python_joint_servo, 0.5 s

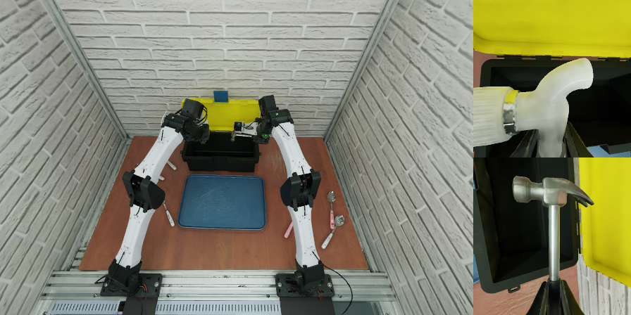R joints 15 137 151 -72 -8 -71, 544 -141 218, 47 28 -84, 88 -11 46, 14. L joints -23 141 154 -67 -4 -21, 550 87 210, 56 -17 -81, -6 -98 16, 23. Camera -121 -58 895, 62 -1 -78, 0 -100 1
right.servo_j([0.255, 2.384, 2.638, -1.252, -0.146, -1.244])
right.gripper.move(0.014)
left.servo_j([-0.394, 2.454, 2.687, -1.172, -0.071, -0.358])
left.gripper.move(0.023)

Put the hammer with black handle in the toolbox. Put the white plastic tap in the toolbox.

right.servo_j([0.255, 2.386, 2.641, -1.252, -0.146, -1.244])
right.gripper.move(0.000)
left.servo_j([-0.391, 2.572, 2.686, -1.154, -0.071, -0.366])
left.gripper.move(0.000)
